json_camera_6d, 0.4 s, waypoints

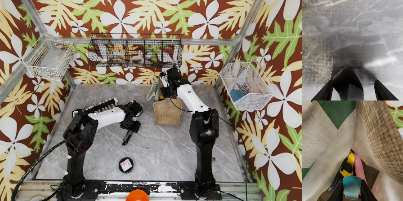R 91 -53 965, -21 9 97, 91 -35 23, 25. L -122 182 971, 5 50 86, 94 26 -21, 63. Camera 886, 0 -63 -78
{"right": {"position": [0.091, -0.053, 0.965], "rotation": [-0.367, -0.930, 0.009, 0.906, -0.355, 0.232], "gripper": 0.025}, "left": {"position": [-0.122, 0.182, 0.971], "rotation": [0.330, -0.825, 0.459, 0.943, 0.263, -0.206], "gripper": 0.063}}

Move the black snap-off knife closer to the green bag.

{"right": {"position": [0.087, -0.057, 0.971], "rotation": [-0.371, -0.928, -0.024, 0.894, -0.364, 0.262], "gripper": 0.036}, "left": {"position": [-0.125, 0.186, 0.973], "rotation": [0.315, -0.827, 0.465, 0.948, 0.251, -0.195], "gripper": 0.000}}
